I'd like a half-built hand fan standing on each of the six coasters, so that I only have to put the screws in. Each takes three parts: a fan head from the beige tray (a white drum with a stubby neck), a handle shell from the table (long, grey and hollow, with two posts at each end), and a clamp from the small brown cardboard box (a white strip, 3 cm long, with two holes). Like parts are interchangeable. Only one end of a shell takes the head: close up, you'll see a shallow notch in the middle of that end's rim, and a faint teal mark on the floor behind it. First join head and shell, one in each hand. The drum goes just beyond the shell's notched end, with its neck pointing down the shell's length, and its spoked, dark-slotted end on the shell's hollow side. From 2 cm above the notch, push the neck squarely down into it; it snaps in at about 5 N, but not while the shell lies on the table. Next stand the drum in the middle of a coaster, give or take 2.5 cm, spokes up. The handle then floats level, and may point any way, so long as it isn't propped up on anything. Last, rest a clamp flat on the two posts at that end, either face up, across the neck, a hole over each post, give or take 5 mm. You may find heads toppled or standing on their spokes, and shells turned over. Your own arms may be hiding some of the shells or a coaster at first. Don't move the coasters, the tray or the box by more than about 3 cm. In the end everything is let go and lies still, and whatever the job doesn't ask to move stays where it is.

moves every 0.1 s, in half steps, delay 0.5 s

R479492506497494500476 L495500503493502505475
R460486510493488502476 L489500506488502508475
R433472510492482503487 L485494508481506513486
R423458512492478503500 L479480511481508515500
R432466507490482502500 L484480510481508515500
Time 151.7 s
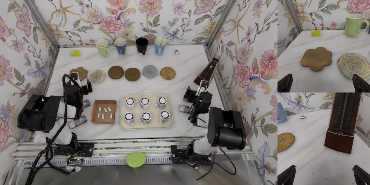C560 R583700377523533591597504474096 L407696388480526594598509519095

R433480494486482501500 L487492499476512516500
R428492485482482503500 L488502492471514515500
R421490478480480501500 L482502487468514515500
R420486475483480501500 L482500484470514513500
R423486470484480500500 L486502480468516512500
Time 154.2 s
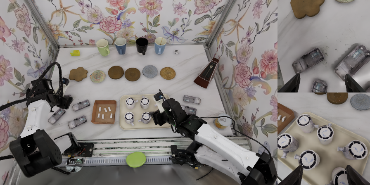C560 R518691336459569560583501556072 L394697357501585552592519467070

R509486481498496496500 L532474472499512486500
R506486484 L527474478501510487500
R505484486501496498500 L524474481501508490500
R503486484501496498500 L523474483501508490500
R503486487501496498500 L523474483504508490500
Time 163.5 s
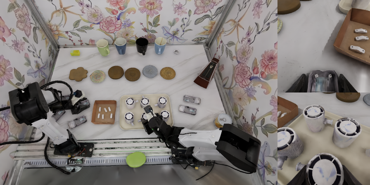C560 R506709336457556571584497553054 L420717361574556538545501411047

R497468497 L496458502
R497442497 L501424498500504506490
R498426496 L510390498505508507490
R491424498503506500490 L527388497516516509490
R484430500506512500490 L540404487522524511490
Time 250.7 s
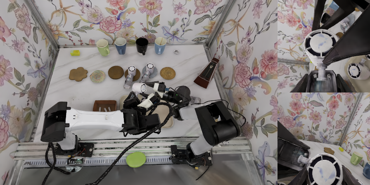C560 R499664354404486526529470591053 L491667347493529595546586477042

R500506500 L501496498
R500504500 L501496498501500498528
R500504500 L501496498501500498528
R500504500 L501496498501500498525
R501490496 L493498502
R502482494507500504490 L489500504499498507500
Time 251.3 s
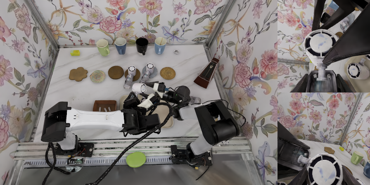C560 R499665354404487525528471591053 L491668347492530595545586477042

R502480494507500504490 L489500504499498507500
R501482496507500504490 L493498481498498506500
R501482496507500504490 L497496458496500505500
R501484496507500504490 L483498440492496506500
R501488496 L462506432488492511500
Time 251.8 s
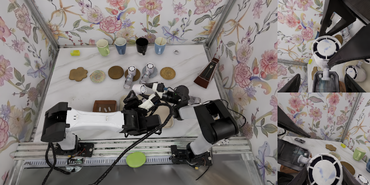C560 R499668355404490526528475593053 L493667346495529596549584477069

R502494513500502497490 L430528465480486514500
R505504528494504492490 L409548497473482516500
R507510543489506488490 L399562521467480516500
R504510541491504489490 L420548518471484512500
R512518556489508485490 L430546516469488508500
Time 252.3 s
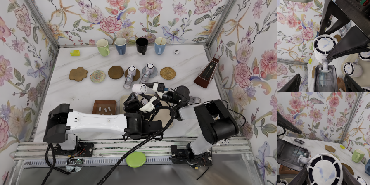C560 R499667355404488526528472592053 L494664340495530595549584476069

R519524567486510480490 L436554513468492506500
R524528582483514477490 L423566518464492508500
R520528565485510481490 L441554512468496506500
R523540565480512480490 L447550512468496504500
R527550572477514477490 L444552512468496504500
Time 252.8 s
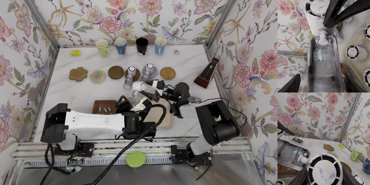C560 R499666358404491528529473592053 L481670340484539591546584471069

R536554590476518473490 L428558519463494505500
R532550576477516477490 L441550512469496505500
R538558568476514476490 L444546509466496502500
R544564565473514476490 L441548507465496501500
R553566576471516472490 L425554509462494501500
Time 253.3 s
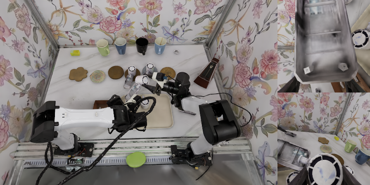C560 R502668370406502534533474591053 L469678345477552583546580462069

R544556560476512479490 L441544504467496501500
R547556549474510478490 L445542499467498498500
R551558545471508475490 L442544497466498494500
R562558554470510474490 L423548496461494493500
R551550542474508478490 L441540494468498494500
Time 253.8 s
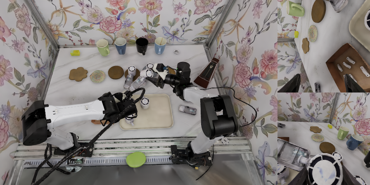C560 R509673384411517543539478589053 L455684350469563571547575454069

R553556533472506478490 L448538489468500491500
R556558530467504477490 L445540487468498488500
R566556540466504475490 L428542485464494484500
R554548526472502481490 L448534484472498486500
R554550523469500478490 L455532479473500482500
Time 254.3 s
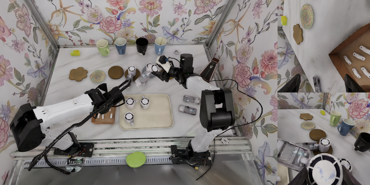C560 R518678396419533548544482588053 L440690354463574556553566447069

R555552525464498477490 L452534473473502476500
R565552541463498475490 L433536470471496472500
R555548522469498481490 L459530474477500477500
R552562511466496481490 L470528474481506473500
R546574508463492481490 L468528469482506469500
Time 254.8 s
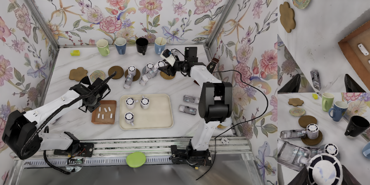C560 R529683405427549548547485587053 L425694354462583541562555444069

R551578526463490478490 L444530464482498466500
R545570510469492484490 L468522472487504470500
R533584484470494489490 L474520475489510467500
R518594465473496495490 L470518474492514461500
R510602474479496497490 L449516471493510457500
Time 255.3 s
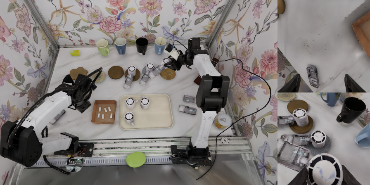C560 R538687416435563542546488588053 L412697351469591528572541444069

R506592478482496500490 L476512479496514465500
R506572484485496502490 L483508495498524463500
R503548487489496504490 L482502511502528462500
R502536489492496503490 L463498515505522461500
R502538486490498505490 L471498515506522466500
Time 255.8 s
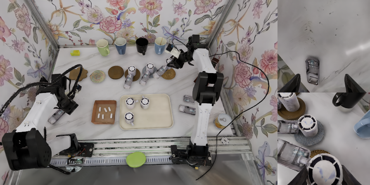C560 R545696421441573535543491590053 L396699346481596519583526451069

R503538484489498504490 L497498513508524470500
R502534483488498505490 L511508512508522475500
R502526486489498504490 L518518510509516478500
R502526486489498504490 L518524510509512481500
R502526486489498504490 L518524510509510481500
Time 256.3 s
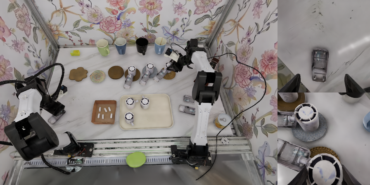C560 R545703420442575533542493591053 L383701343497599514586510450069

R502526486489498504490 L518524510510508482500
R502522486490498505490 L519526506507506483500
R501510490493498505490 L519528506507506483500
R497496495 L519528506507506483500
R494494498 L522524506507506483500
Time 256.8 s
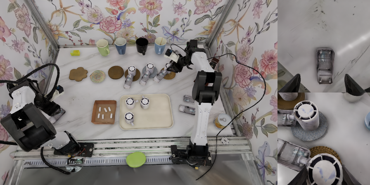C560 R545704420442575532542493591053 L380702344504599514583504445069

R494494500 L524518506509506484500
R495494503 L526512504508504485500
R496494505 L526510504508504485500
R496494505 L526508504506504484500
R497498503 L527508502506504484500
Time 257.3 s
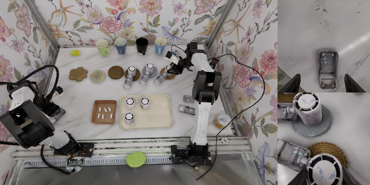C560 R546708418441576528541498591053 L378706345506599515583503444069

L524508503505504486500
L519506503504502490500
L511502502504502493500
L506500502
hold
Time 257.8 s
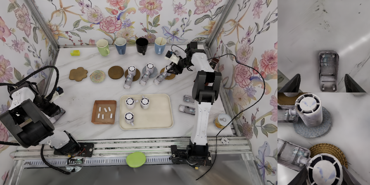C560 R546707418440575528541498591053 L379707345508598516582503443069

hold
hold
hold
hold
R502502501
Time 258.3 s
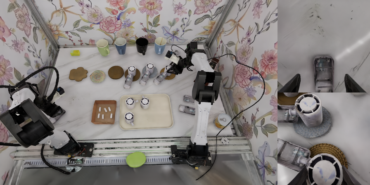C560 R546708418440575528541498591053 L382708346514597519581500442069

R502504501
R500506500
R500508500
R500512500
R500514497
R500516497
R500516494
R500518494
R499520492
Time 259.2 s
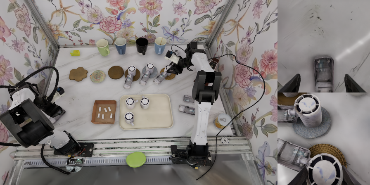C560 R546707418440575529541497591053 L382708346514597519581500442069

R499522492
R499524492
R499522492
R501524490
R499526489
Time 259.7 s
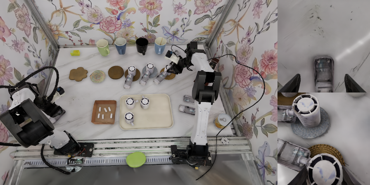C560 R546708419440575530541496591053 L382708346514597519581500442069

R499528489
R501530487493500499490
R500500500500500500490
hold
hold
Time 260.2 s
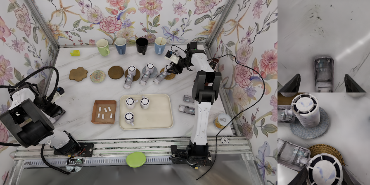C560 R545708419440574530541496591053 L382708346514597519581500442069

hold
R500500500500500500514
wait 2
R501502498500500500488
R501504498498500499487
R501504498498500499492
